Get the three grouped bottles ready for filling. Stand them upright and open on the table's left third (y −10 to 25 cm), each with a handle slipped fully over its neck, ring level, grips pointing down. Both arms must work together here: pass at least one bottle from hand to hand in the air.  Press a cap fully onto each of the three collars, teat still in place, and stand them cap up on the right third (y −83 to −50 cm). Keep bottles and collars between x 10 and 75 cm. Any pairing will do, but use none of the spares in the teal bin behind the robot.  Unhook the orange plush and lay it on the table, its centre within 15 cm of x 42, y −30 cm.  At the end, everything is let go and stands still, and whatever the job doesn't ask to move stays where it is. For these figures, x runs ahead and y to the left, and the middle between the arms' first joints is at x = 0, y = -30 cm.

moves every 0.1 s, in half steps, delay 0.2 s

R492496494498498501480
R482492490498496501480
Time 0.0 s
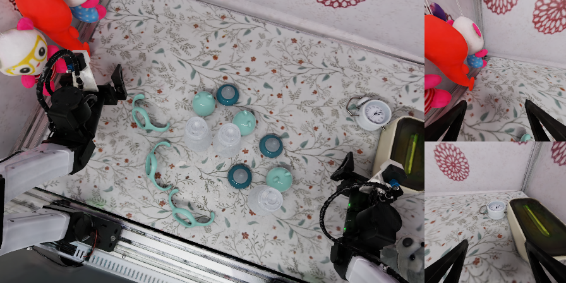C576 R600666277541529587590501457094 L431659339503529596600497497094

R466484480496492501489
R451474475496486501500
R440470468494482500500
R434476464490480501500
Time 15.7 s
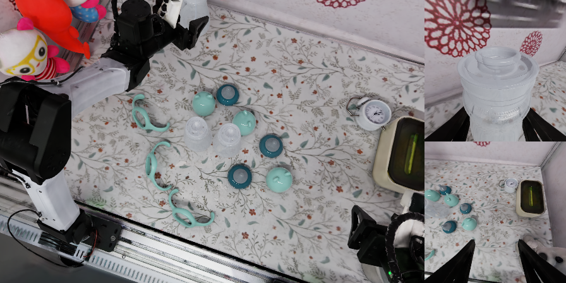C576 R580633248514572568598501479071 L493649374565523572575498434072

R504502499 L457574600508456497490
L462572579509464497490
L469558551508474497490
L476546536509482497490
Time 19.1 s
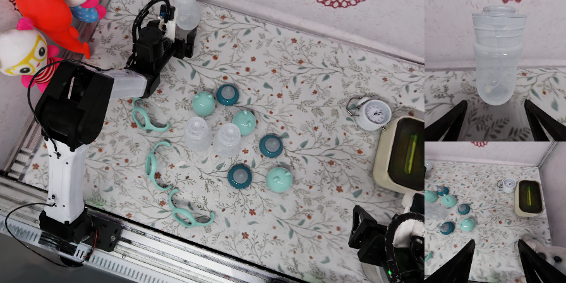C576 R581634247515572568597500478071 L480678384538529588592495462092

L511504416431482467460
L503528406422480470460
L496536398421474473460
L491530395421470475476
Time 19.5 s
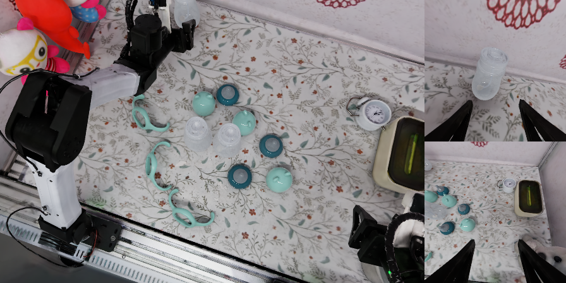C576 R581634247515572568597500478071 L482667377539539583591470471065

L488522392423466478485
L484518387423464480500
L479512386426460483500
L477502387430458487500
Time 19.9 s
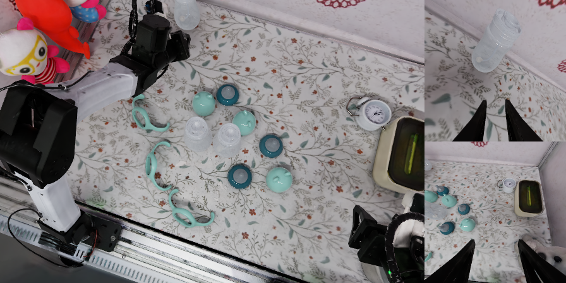C576 R581634247515572568597500478071 L483670364536561571588452497031

L475496386432454492500
L472494383433452496500
L465496377432450500500
L461498370432448505500
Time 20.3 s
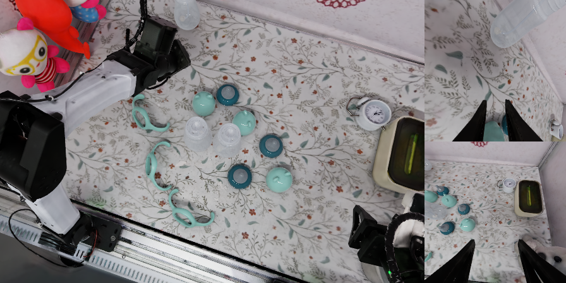C576 R581634247515572568597500478071 L482672351530578554581449529031

L453498366434444512500
L452496364434444517500
L447494362436442524500
L441492362437442531500
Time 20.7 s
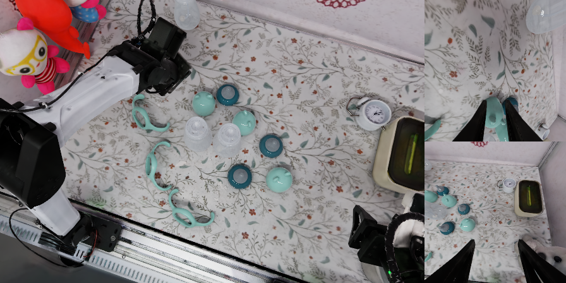C576 R581634247515572568597500478071 L480672337520591535569461561031

L438496365440446536500
L435504368442448541500
L435510381447456542500
L436512391451462542500
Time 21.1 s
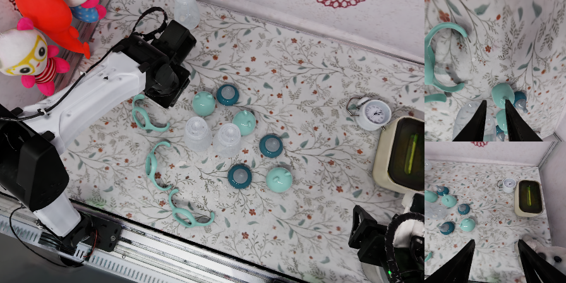C576 R581634247515572568597500478071 L478669323508598516553482583031

L442506408460472537500
L448500423467478533500
L455496437473486526500
L461496448478492522500
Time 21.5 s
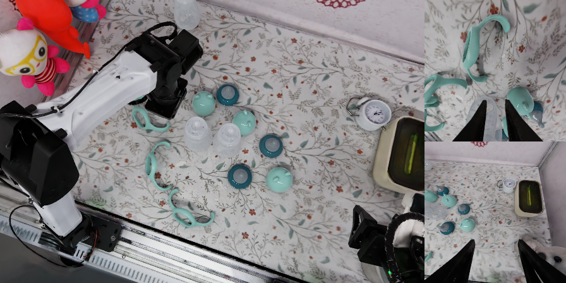C576 R581634247515572568597500478071 L475671313496600500539502592031

L465496455481496519500
L466498459483498519500
L467498461483500517500
L469498460483500517500
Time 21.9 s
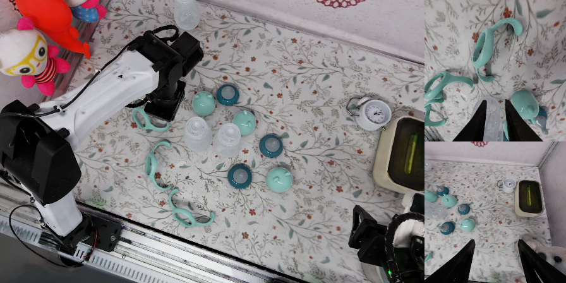C576 R581634247515572568597500478071 L473671311493600496534506594031

L470498464484502516500
L474496469488502513500
L481496477491500510500
L486498484494500506500
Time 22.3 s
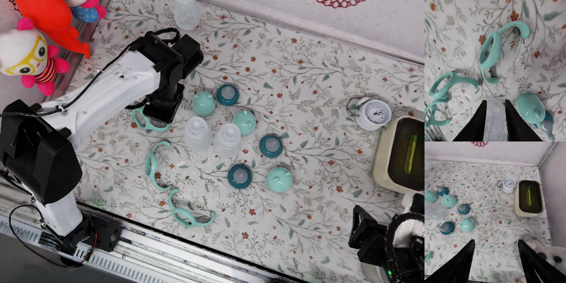C576 R581634247515572568597500478071 L471671308489599493534511594031

L490498491
L496500495
hold
hold
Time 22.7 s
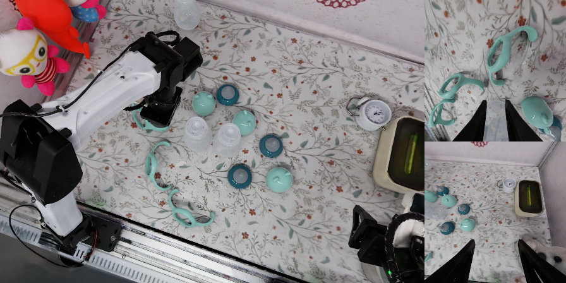C576 R581634247515572568597500478071 L469670306485598490533515593031

hold
L494516496495500504500
L488532491491500510500
L482556485484500514500
L476572479479500520500
L474570480479500518500
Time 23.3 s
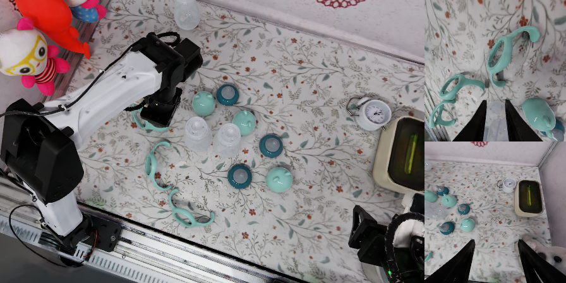C576 R581634247515572568597500478071 L469672306483598488533517593031

L478560485482500515500
L483544489487500511500
L488534491490500508500
L491522493493500505500
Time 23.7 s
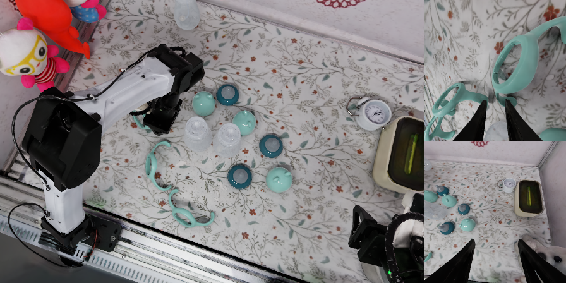C576 R581634247515572568597500478071 L466682302474594477531530590031

L492514496
L495508498
L496508499
L496508499
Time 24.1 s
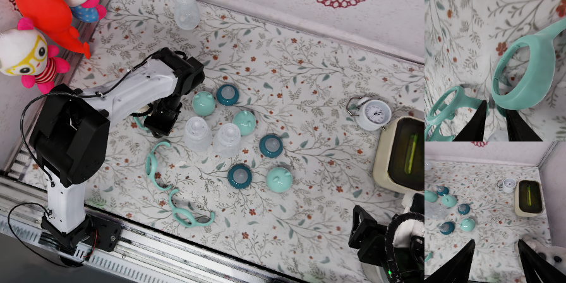C576 R581634247515572568597500478071 L465685301472592475530534589031

L496508499
L497506499498500501469
L498506501498500501469
L499504503500500500487
L501502502500500500495
L501502502500500500495
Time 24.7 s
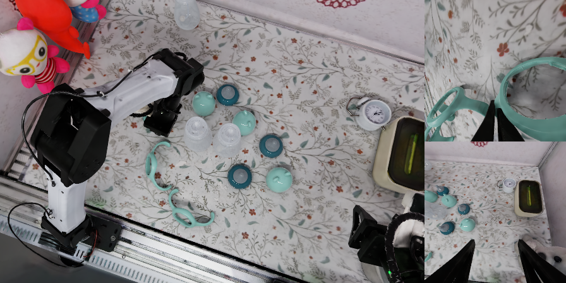C576 R581634247515572568597500478071 L464686301471592474530535589006

L501502502500500500495
L501482504
L501462504
L502440525509512484495
L503420544517526471495
L504414571533546455495
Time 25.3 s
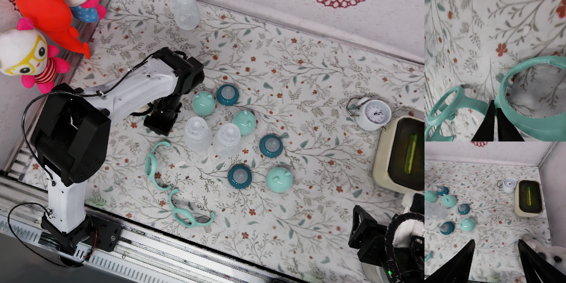C576 R581634247515572568597500478071 L465685302471592474530534589006

L510410596547560441495
L517420609558574442495
L525432619564584448495
L534436626570590458495
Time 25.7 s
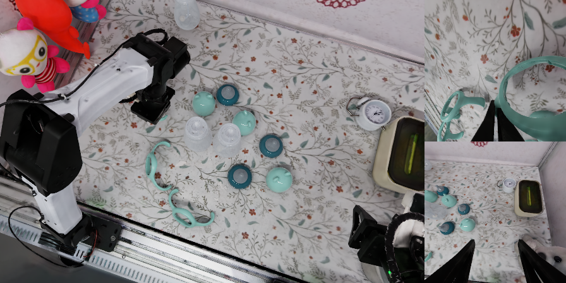C576 R580634247515572568597500478071 L462676311486599490550516585006

L538432633577594467495
L538422639583594477495
L536412640588594486495
L538404644594592495495
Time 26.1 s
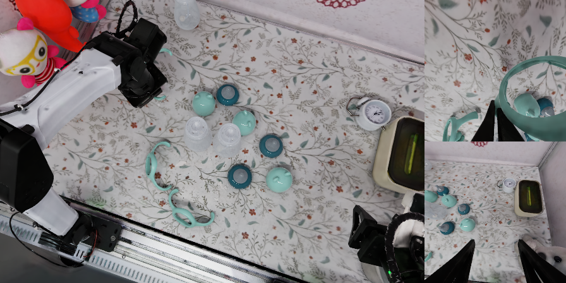C576 R580634247515572568597500478071 L462672326506599516579486560006

L538398644598590502495
L538390644601588511495
L536382646604584519495
L536376646607580526495
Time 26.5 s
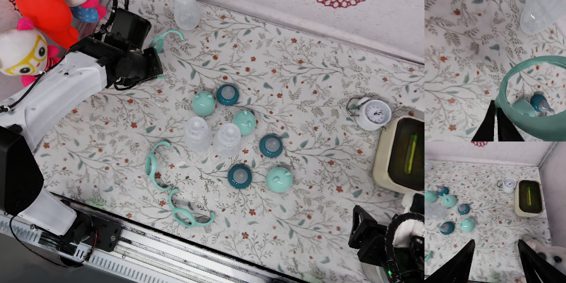C576 R580634247515572568597500478071 L463668343519589541595473516006

L536380644609576532495
L534390639608570541495
L532394635608564547495
L532386633611558550495
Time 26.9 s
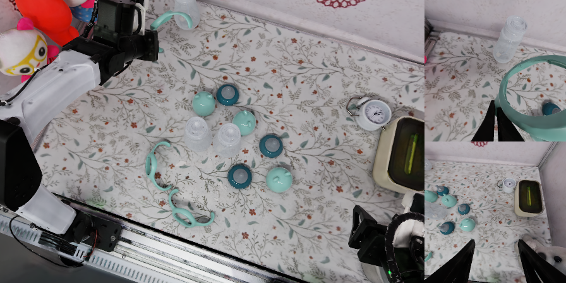C576 R581634247515572568597500478071 L464660361527571565595489472006

L532370633614552553495
L530354629616546553495
L530344621617540550495
L531362608606532541495
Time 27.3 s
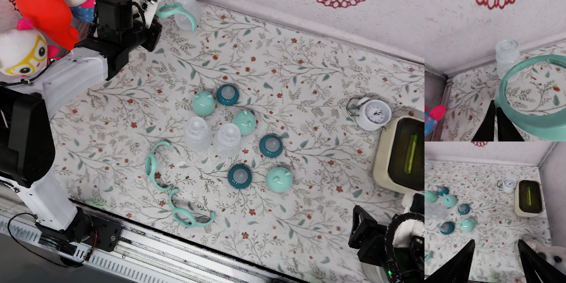C576 R580634247515572568597500478071 L465659378531552579582527449006

L532386597593524535495
L536420579571518522495
L537442563555514511495
L533442546542510500495
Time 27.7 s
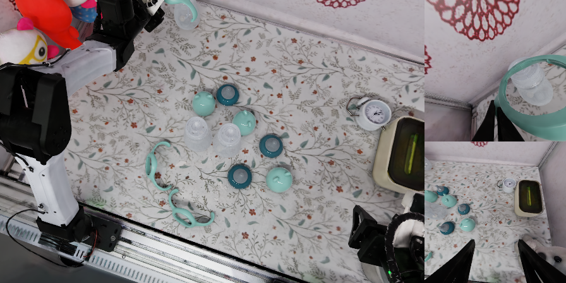C576 R581634247515572568597500478071 L467655394535530589564562454006

L528446532533508497495
L523448517527508497495
L520448510522506497495
L519448506520506497495
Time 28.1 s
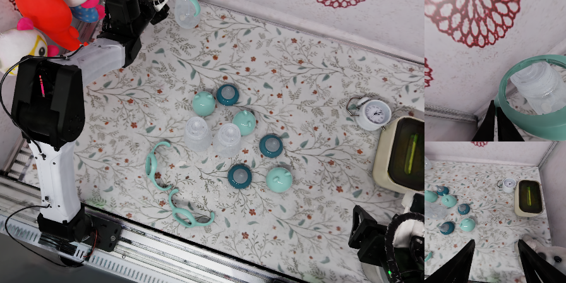C576 R580634247515572568597500478071 L469656401536521591560569460006

L519448506518506496495
L519448506518506496495
L519448506518506496495
L518450504517506494495
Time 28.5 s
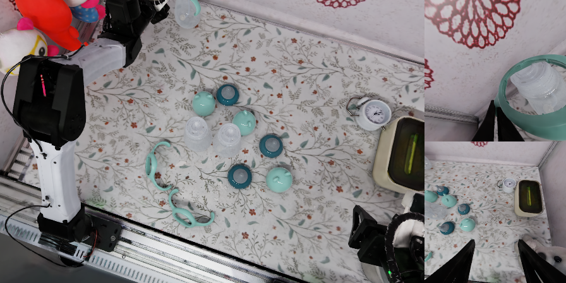C576 R580634247515572568597500478071 L470656401536520591560570461006

L514452504517504494495
L508462504513504495495
L504474501508502497495
L502486499
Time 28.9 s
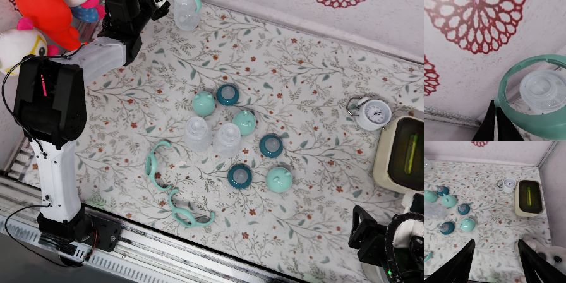C576 R580634247515572568597500478071 L470652402538515591560571464006

L502494499
L499496498
hold
hold
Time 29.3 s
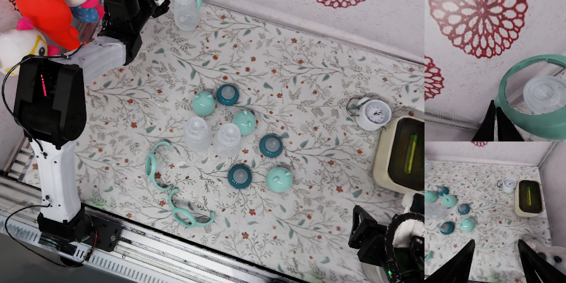C576 R581634247515572568597500478071 L471650402539512591560572465006

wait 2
L503510501497498492495
L508520504496498482495
L510534505495498479495
L510550505492498477495
L506566506492498484495
L503568503494498489495
L501562504497498492495
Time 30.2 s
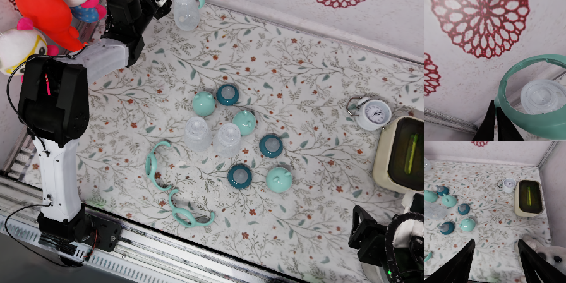C576 R581634247515572568597500478071 L472652402539510591565567464006

L501556502498498494495
L500550500
L500546500
L500536500
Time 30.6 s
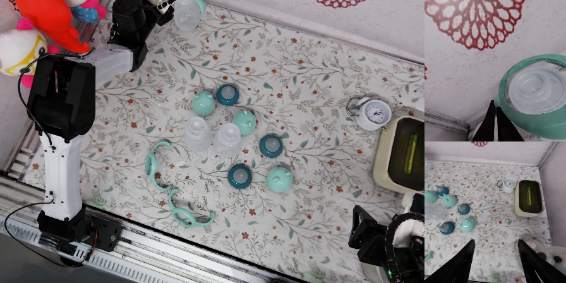C576 R581634247515572568597500478071 L473660403539510591567565464006

L499532498
L499528498
L499526498
L499528498
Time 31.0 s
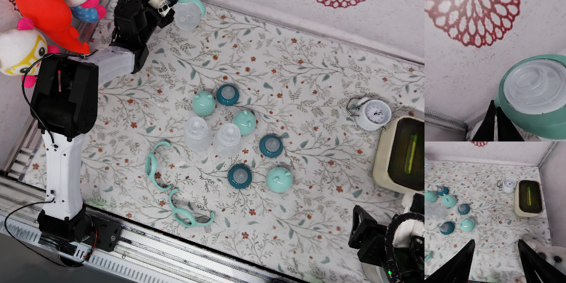C576 R581634247515572568597500477071 L473661403539509591568565464006

L499530498
L499528498
L499522498
L497512499
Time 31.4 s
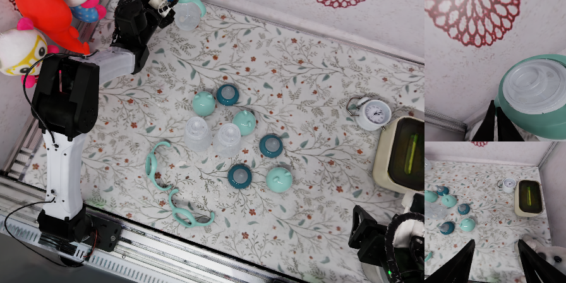C576 R581634247515572568597500477071 L473662403540509591568564464006

L497504499
L497504499
L497504499
hold
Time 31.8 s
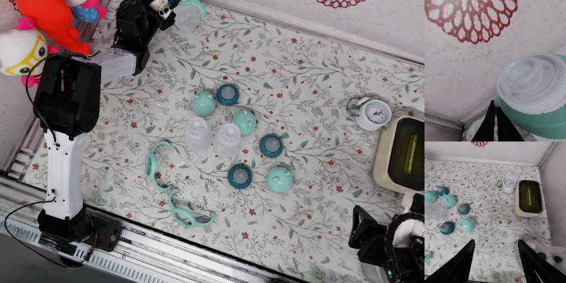C576 R581634247515572568597500477071 L473664403540510591568563463006

hold
L494502502500500500514
L489498506500500500511
L489498506500500500508
L495498504
